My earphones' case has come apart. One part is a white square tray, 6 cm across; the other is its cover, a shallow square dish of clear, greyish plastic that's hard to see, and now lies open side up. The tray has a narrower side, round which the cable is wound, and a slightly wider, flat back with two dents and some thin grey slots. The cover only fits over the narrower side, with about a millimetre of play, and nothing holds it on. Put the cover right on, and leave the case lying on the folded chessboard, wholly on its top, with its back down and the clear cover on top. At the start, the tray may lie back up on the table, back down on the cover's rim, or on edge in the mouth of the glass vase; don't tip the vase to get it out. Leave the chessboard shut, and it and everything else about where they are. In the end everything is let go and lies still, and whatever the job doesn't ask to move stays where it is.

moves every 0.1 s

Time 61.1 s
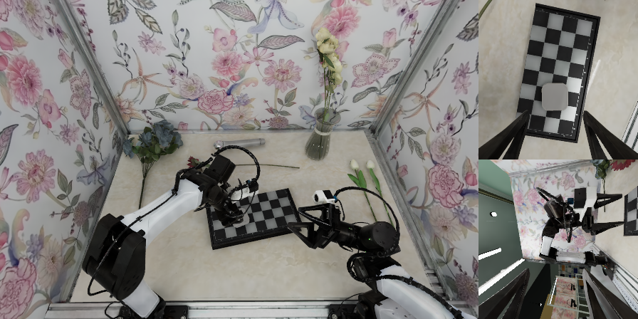C551 R533655327405483524481598496077 L497692353540590515539499408077

hold
hold
hold
hold
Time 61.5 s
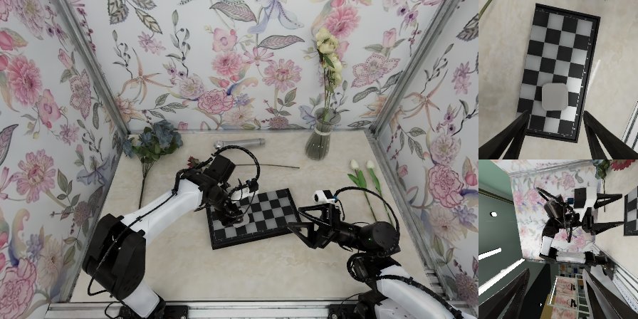C551 R533655327405483524481598496077 L497692353540590515539499408077

hold
hold
hold
hold
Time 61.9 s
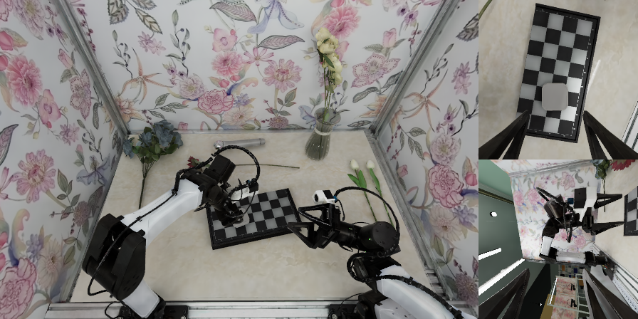C551 R533655327405483524481598496077 L497692353540590515539499408077

done
